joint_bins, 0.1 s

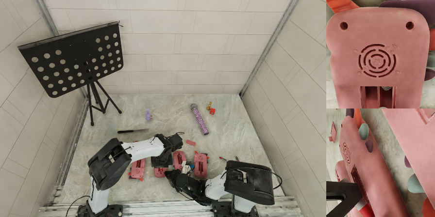R joints 70 99 17 47 21 104, 171 0 32, 59 61 -53, -37 -38 -85, 0. L joints -53 111 74 -52 -3 -59, 213 30 40, 3 2 -100, 9 -100 -1, 9. Camera -106 53 902, 63 -4 -78, -3 -100 3

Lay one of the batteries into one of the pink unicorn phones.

128 128 128 128 128 128 0 128 128 128 128 127 128 63
